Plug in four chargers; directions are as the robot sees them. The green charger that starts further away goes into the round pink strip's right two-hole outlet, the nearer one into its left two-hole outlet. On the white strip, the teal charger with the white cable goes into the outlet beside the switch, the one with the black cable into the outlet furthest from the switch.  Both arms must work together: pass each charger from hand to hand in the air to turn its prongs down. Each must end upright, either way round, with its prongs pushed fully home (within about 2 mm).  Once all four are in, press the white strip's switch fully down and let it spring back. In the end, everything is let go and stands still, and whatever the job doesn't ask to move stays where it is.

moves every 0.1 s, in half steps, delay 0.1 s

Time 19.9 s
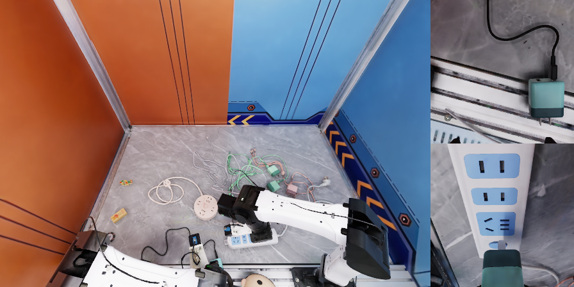C550 R546679299537593503489501599025 L492675267488594532596503527059

R488512502
R486514502
R485516504
R487516504
R490512502
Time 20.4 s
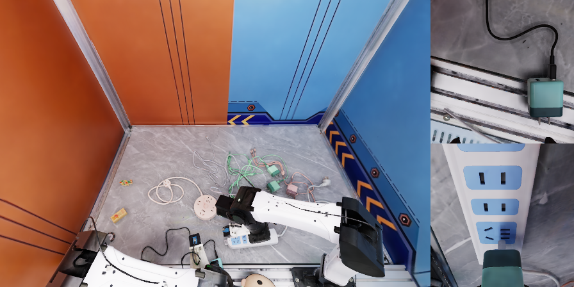C550 R545681299538593502489502599025 L493675267489594532596502527059

R491508503
R494506501
R496506501
R496506501
R496506499
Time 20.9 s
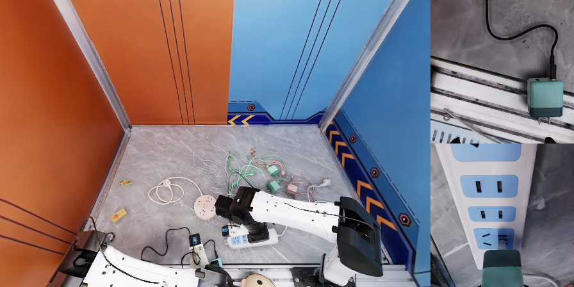C550 R544681299536593503489501599025 L493675267489594532596502527059

R498504500
hold
R502502498
R504502499
hold
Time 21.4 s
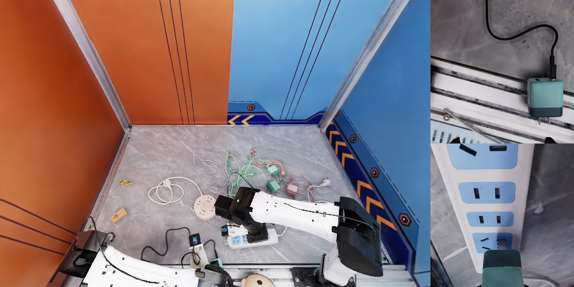C550 R543682299536593503489501599025 L493675267489594532596502527059

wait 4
R502498502
R502502502
R502506500
R502512500
R502516502
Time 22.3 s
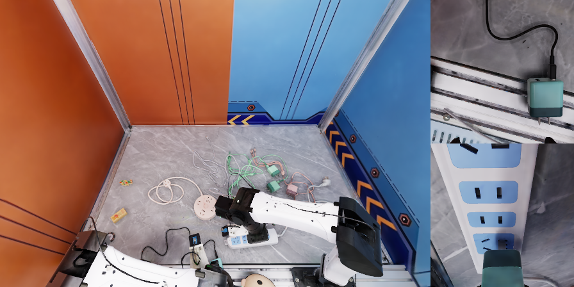C550 R544683299537593503489501599025 L493675267489594532596502527059

R500514502
R498516502
R495518503
R495516503500500502490
R494520501
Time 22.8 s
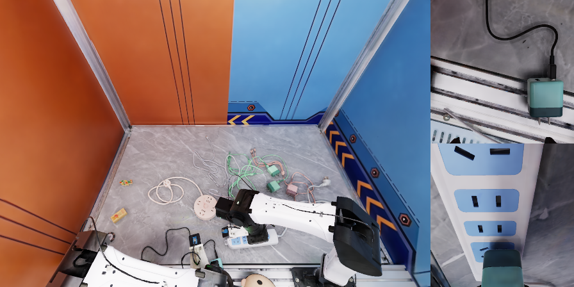C550 R544685299536593503489501599025 L493675267489594532596502527059

R491524503497500504490
R490528502
R486532502497500506490
R484536502499502506490
R481538503499502506490
R479540503497502508490
R477538503497502510490
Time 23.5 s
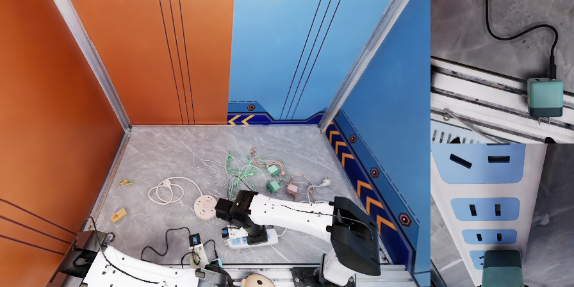C550 R544686299536593503489501599025 L493675267489594532596502527059

R478540501495502507490
R476546500495502509490
R472550500494502511490
R500500500500500500490
hold
hold
R496504501
R496504501500500502526
R496504501500500502526
R496504501500500502522
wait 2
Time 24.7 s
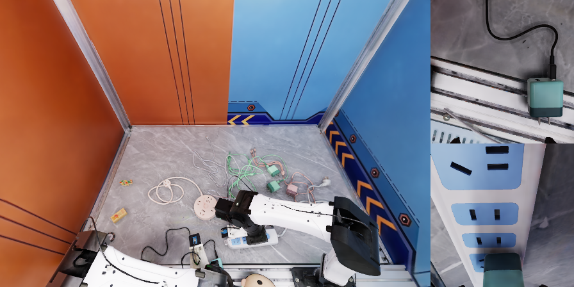C550 R543687299535594503489501599049 L493675267489594532596502527059

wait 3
R498492500
R494486499
R482468497
R472448496
R463430490
R466422483
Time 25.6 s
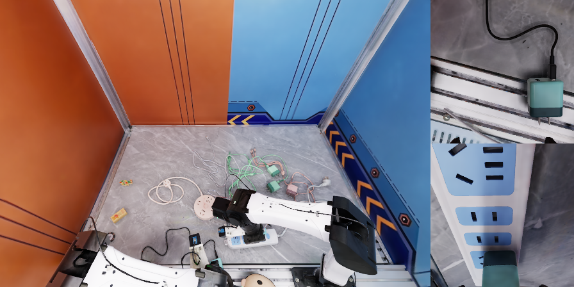C550 R537681299533594504489500599049 L493675267489594532596502527059

R477426462496504499500
R488430448494506499500
R495420439494510515500
R495402439495512532500
R493364454499514561500
